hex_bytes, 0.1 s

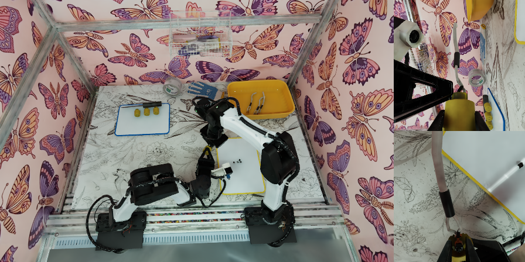R 54 837 432, -8 100 0, 68 5 -73, 14. L 33 857 404, 11 1 99, -13 99 0, 31. Camera 974, -1 86 51, 100 1 0

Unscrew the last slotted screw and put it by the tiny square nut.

800800800800800800DFD800800800800800800FFF
